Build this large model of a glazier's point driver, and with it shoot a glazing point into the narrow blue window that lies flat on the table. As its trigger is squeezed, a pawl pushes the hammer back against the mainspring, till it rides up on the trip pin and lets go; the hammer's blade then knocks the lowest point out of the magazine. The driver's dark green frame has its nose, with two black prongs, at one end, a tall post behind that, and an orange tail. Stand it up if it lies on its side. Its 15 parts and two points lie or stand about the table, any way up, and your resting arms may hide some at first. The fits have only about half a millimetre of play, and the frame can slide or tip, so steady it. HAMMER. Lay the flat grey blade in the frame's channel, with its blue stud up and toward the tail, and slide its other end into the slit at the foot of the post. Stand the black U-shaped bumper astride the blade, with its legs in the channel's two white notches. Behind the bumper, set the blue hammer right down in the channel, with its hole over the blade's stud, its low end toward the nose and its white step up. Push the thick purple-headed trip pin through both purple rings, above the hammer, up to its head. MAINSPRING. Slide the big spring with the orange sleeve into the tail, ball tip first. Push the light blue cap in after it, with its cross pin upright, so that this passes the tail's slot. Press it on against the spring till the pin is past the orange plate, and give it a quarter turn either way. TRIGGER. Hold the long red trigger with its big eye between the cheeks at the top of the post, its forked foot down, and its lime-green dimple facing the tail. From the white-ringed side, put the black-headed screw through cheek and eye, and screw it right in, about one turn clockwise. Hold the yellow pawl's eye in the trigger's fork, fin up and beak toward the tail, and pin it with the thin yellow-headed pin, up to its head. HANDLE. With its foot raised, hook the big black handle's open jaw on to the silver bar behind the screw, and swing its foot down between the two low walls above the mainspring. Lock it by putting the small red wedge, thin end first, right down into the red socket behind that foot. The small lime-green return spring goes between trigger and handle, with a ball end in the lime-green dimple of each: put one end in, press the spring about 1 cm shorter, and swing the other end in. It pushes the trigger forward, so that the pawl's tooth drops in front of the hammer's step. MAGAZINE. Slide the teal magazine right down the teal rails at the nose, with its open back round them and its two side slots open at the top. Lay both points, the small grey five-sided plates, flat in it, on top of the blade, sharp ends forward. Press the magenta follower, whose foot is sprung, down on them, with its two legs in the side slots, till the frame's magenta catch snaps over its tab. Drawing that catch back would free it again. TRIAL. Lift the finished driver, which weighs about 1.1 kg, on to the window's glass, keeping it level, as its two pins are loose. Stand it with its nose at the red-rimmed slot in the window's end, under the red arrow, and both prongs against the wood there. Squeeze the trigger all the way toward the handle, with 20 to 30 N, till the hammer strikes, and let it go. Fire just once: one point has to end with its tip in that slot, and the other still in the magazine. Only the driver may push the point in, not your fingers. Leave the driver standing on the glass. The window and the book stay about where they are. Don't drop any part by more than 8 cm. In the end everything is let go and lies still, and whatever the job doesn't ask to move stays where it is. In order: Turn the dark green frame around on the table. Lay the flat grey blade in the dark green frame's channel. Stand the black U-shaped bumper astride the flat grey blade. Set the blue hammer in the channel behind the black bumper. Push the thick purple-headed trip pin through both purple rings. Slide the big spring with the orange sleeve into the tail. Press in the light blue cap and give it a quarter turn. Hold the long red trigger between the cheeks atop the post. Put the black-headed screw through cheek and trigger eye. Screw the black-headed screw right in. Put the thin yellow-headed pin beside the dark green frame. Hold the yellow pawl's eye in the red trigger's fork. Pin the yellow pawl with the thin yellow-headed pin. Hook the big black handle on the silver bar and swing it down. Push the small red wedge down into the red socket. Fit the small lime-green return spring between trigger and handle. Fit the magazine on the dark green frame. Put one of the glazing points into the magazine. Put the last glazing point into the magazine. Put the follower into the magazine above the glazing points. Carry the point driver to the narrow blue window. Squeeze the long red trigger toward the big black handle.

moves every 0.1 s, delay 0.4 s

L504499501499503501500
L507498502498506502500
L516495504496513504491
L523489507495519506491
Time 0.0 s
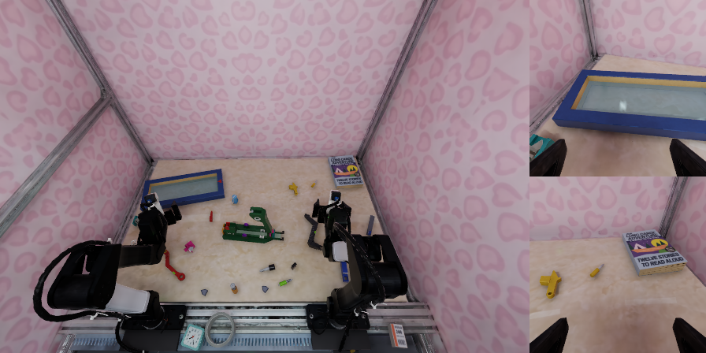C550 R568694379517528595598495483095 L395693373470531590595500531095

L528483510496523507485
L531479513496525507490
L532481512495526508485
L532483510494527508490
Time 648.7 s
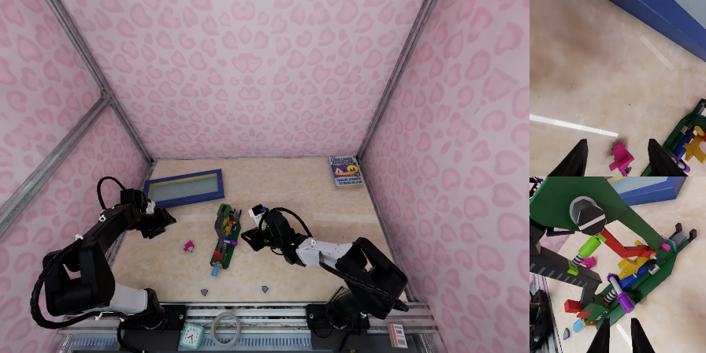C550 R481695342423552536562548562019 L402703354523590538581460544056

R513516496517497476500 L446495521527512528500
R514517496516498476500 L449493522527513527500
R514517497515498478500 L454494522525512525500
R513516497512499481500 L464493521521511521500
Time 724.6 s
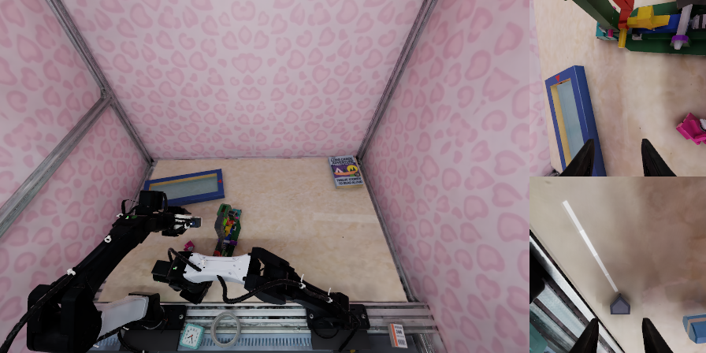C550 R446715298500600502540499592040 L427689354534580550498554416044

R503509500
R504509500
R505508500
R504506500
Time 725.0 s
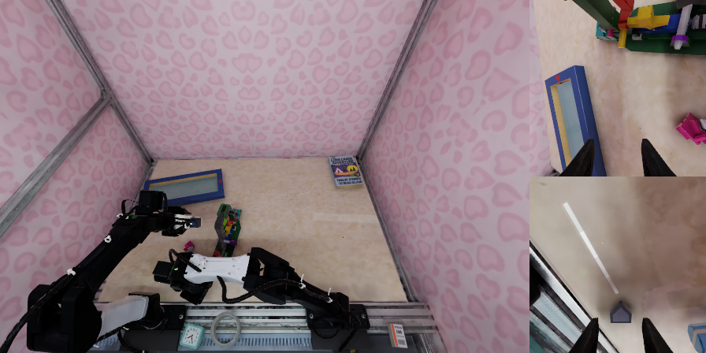C550 R446717298499600502540499592039 L427689354534580550498554416044

R504505500
R504505499
R504505499
R504505499
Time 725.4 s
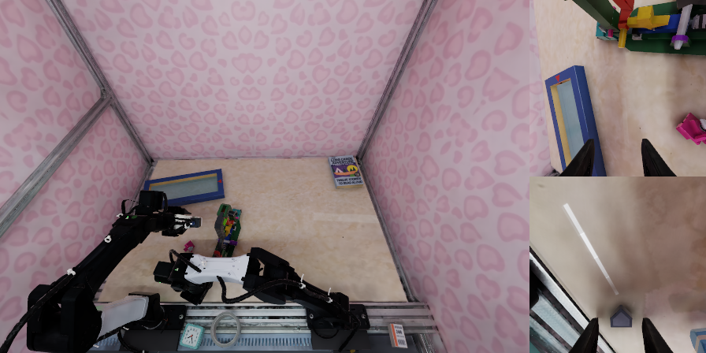C550 R446718298499600502540499592039 L427689354534580550498554416044

R503504500
R501502500
hold
hold
hold
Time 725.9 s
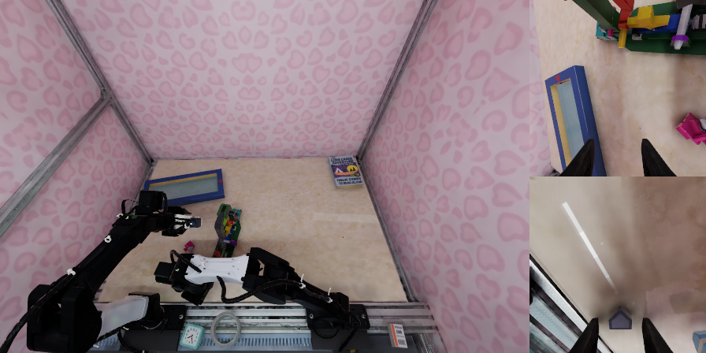C550 R447719298500600502540499591039 L427689354534580550498554416044

R500500500500500500460
R501500500500500500460
R501500500500500500482
R501500500500500500482
R501500500500500500482
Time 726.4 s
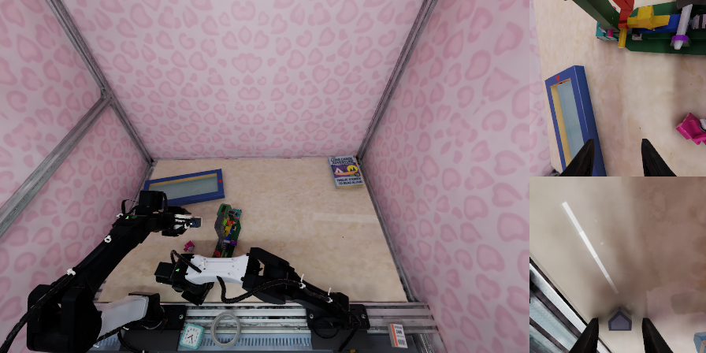C550 R447719298500600502541499591029 L427689354534580550498554416044

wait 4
R501493500
R501486500
R507474502500502499490
R512462504500504500490
R524457508500509501490
R531453511501512503490
R537453512501514504490
R535457512502515505490
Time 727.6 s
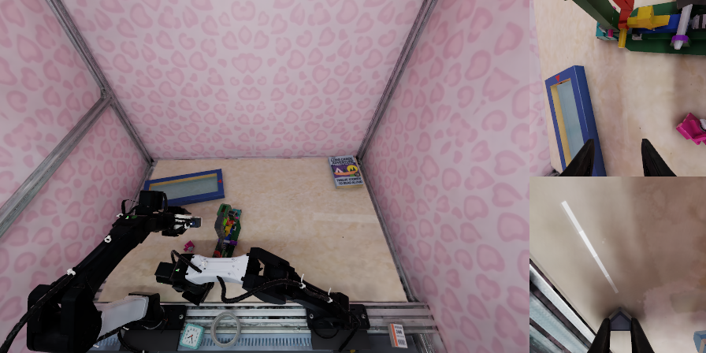C550 R449719298502600501542498591019 L427689354534580550498554416044

R534464512502515504490
R534467512502515504490
R522473510502511505490
R522472510502511505490
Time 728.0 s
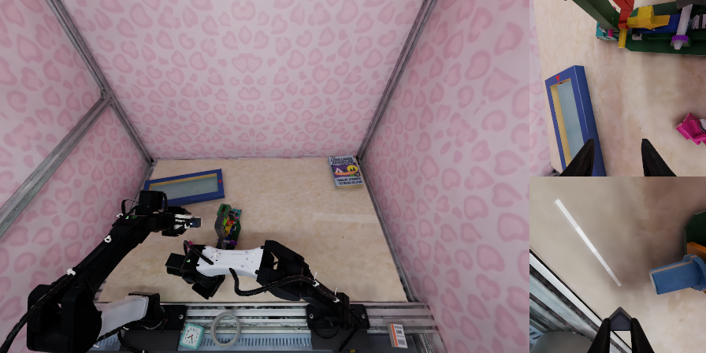C550 R461709302504600501553497585019 L427689354534580550498554416044

R524472510502512505490
R532470511501514504490
R525472510502511504490
R526472510502511504490
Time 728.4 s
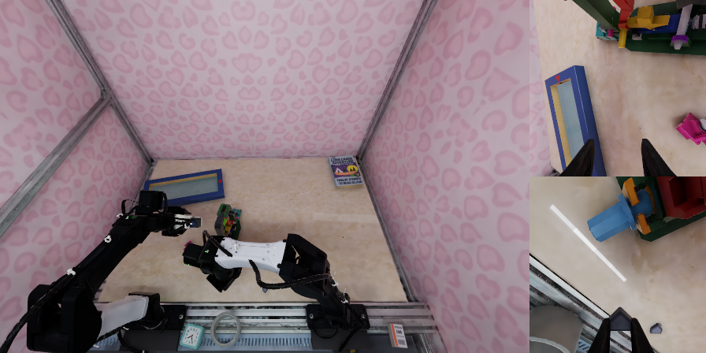C550 R472704305504600500564497577019 L427689354534580550498554416044

R530474508501511503490
R538474510501513502490
R529475508501511502490
R529475508501511502490
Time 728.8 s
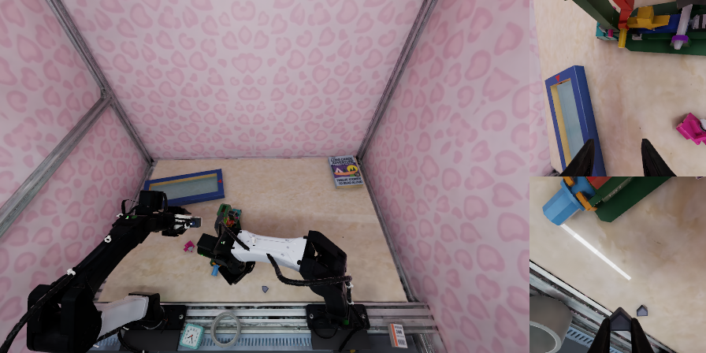C550 R481699308502600501573498569019 L427689354534580550498554416044

R532476508501511501490
R540476510501513501490
R530478507501510501490
R521488515501513501490
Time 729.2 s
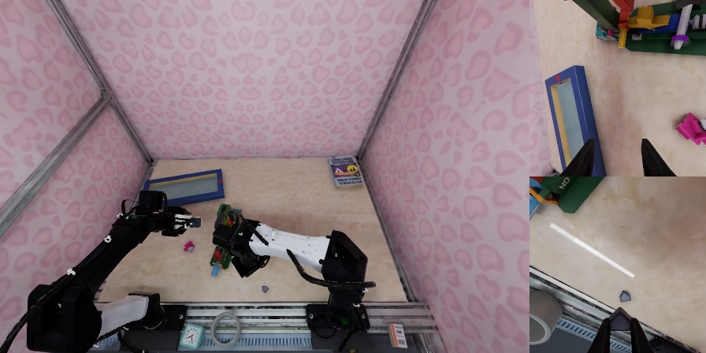C550 R491695311501600501581498559019 L427689354534580550498554416044

R514500525501516501490
R510503522501513500490
R499510524501512501490
R489516526501511501490
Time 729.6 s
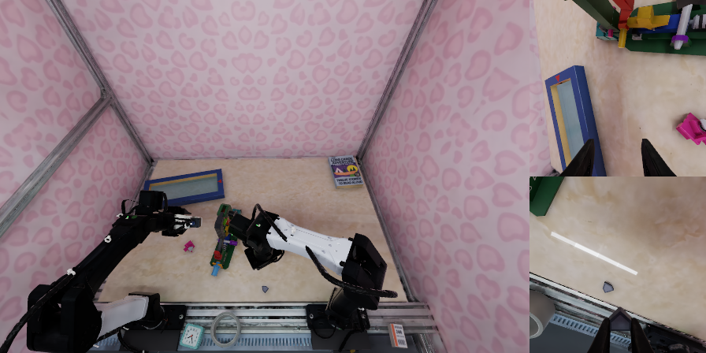C550 R501690315501600501588499547019 L427689354534580550498554416044

R484522533502513501490
R486515529502511502490
R483512531504512503490
R481511534505512504490
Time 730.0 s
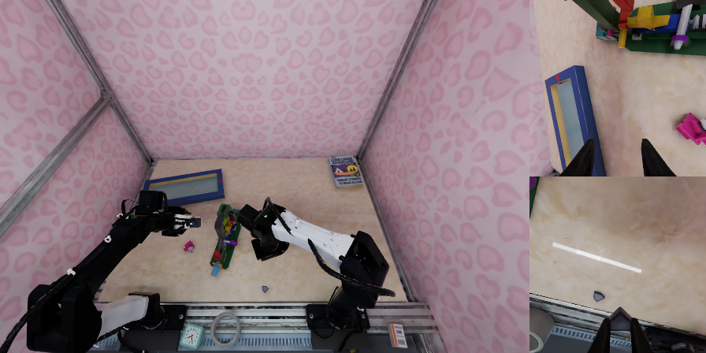C550 R505693321502600500594498534019 L427689354534580550498554416044

R479514539505514504490
R482510534504511504490
R483508530504510504490
R483505526505508504490
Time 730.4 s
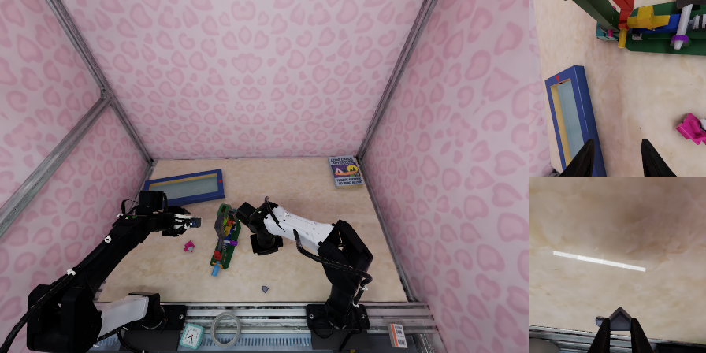C550 R502703330504600498598496520019 L427689354534580550498554416044

R484505524504507503490
R486505522504506503490
R487502520504506503490
R488499518504505503490
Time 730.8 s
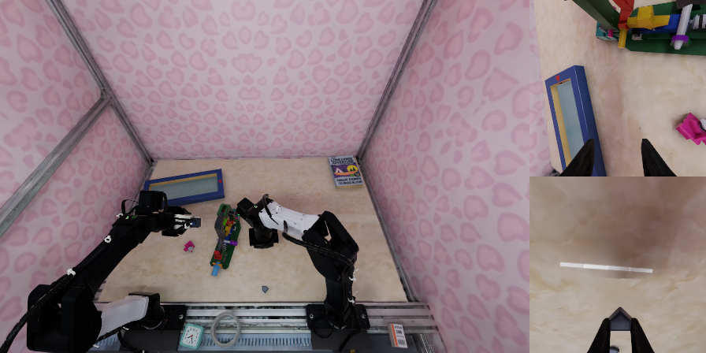C550 R500709337503600498600497509019 L427689354534580550498554416044

R489497516504503503490
R490498514503502502490
R491499512503502502490
R491500512503501502490
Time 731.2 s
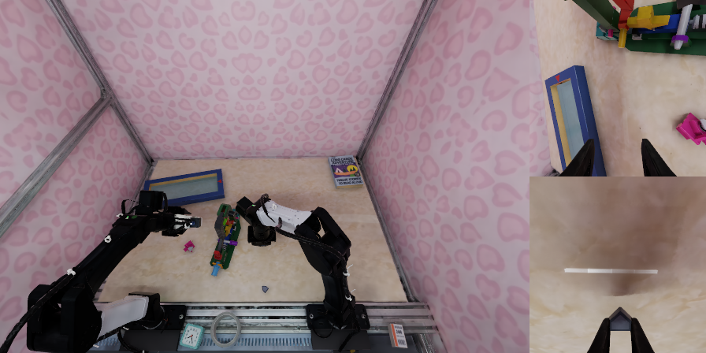C550 R498714341503600499600497503019 L427689354534580550498554416044

R491500511503501502490
R492498510503501502490
R493496509503501502490
R494495508
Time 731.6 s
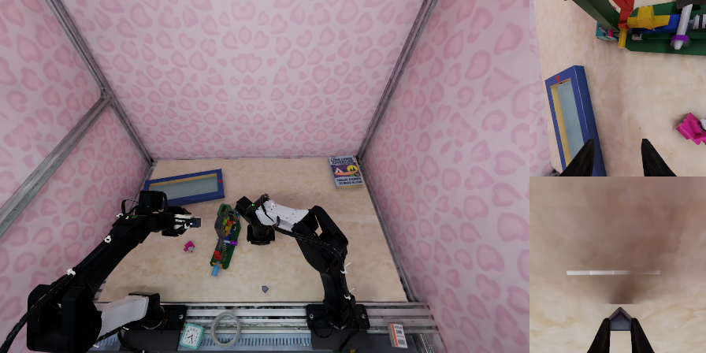C550 R497716342503600499600497501019 L427689354534580550498554416044

R495495507
R495495506
R496495506
R496495505
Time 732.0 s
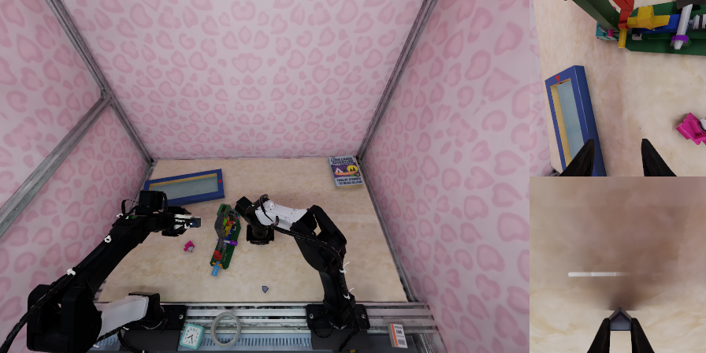C550 R497716343502600500600498500019 L427689354534580550498554416044

R496495505
R497496504
R499498502
hold
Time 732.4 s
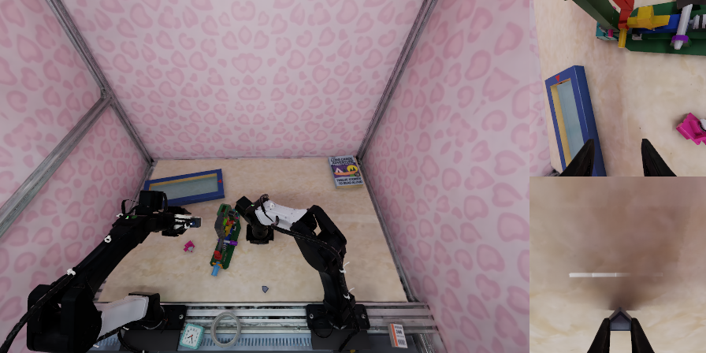C550 R496716344501600501600499500019 L427689354534580550498554416044

R502501499
R502501499
hold
hold
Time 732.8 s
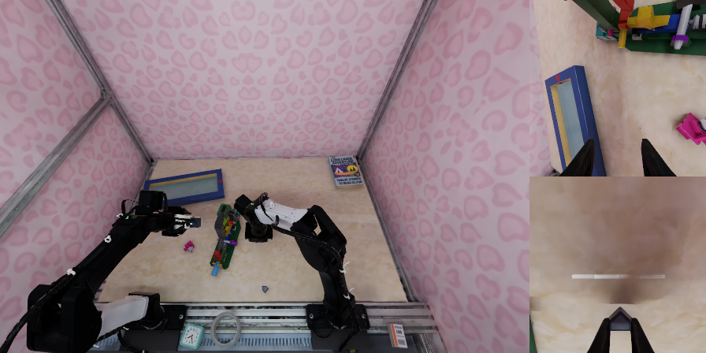C550 R495715345500600502600500500019 L427689354534580550498554416044

hold
R501503499
R501504499
R500507499
R499509498501499499490
R499509498
R499509498
R500510499
R500509498
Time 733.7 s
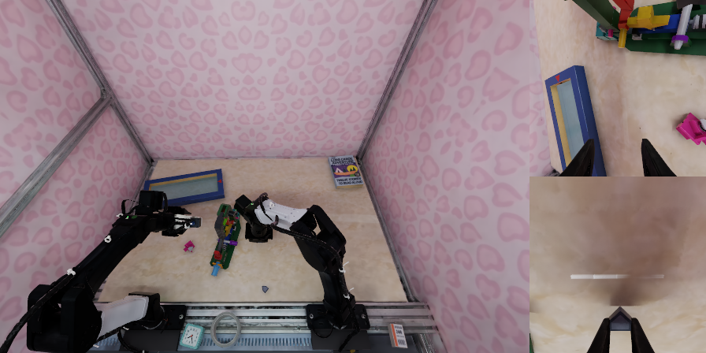C550 R495716345501600502600499500019 L427689354534580550498554416044

R500508497
R500506497
R500505498
R501505497
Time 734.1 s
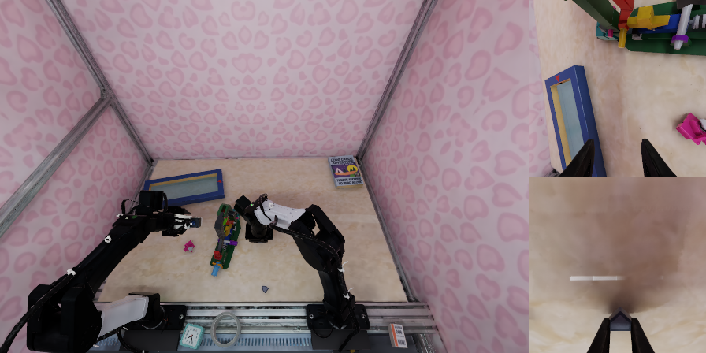C550 R495717345502600503600499500019 L427689354534580550498554416044

R501505497
R500504497
R499502499
hold
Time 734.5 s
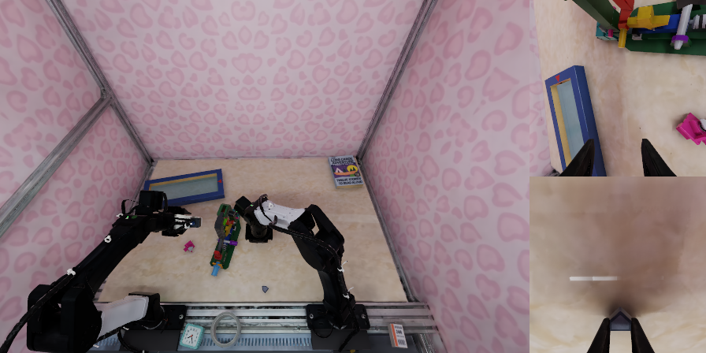C550 R495718345501600503600499500019 L427689354534580550498554416044

hold
hold
hold
hold
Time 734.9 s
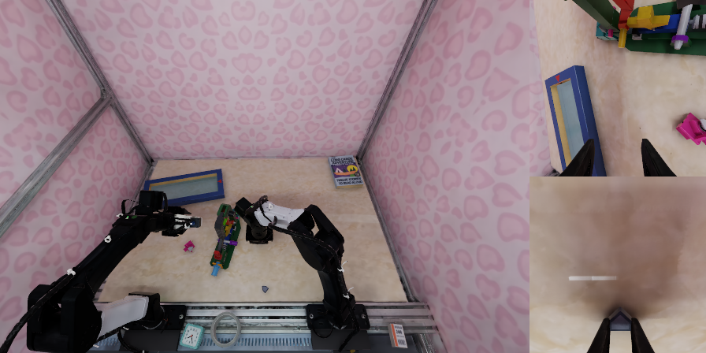C550 R496719345502600503600498500019 L427689354534580550498554416044

R500500499500500500514
R500500499500500500514
R500500499499500500512
hold
hold
